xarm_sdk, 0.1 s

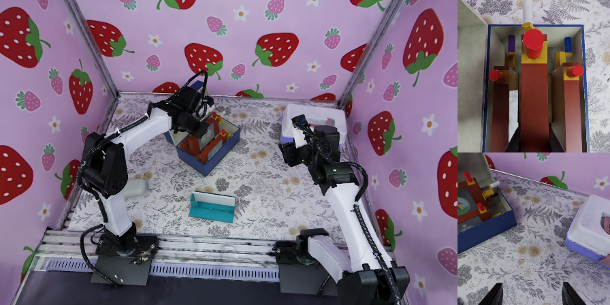R 292 -226 250, 77 34 -54, 40 -92 0, 52. L 408 75 161, 43 -30 -85, -57 -82 0, 20. Camera -194 -42 911, 56 1 -83, 4 -100 1
right.set_servo_cartesian([292.4, -226.3, 250.4, -179.9, -57.1, 23.7])
right.set_gripper_position(482)
left.set_servo_cartesian([408.2, 75.1, 161.1, 179.8, -31.8, -34.8])
left.set_gripper_position(184)

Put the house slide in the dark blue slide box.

right.set_servo_cartesian([292.4, -226.3, 250.3, -180.0, -57.1, 23.7])
right.set_gripper_position(478)
left.set_servo_cartesian([401.4, 76.0, 150.4, 179.0, -31.6, -34.8])
left.set_gripper_position(0)
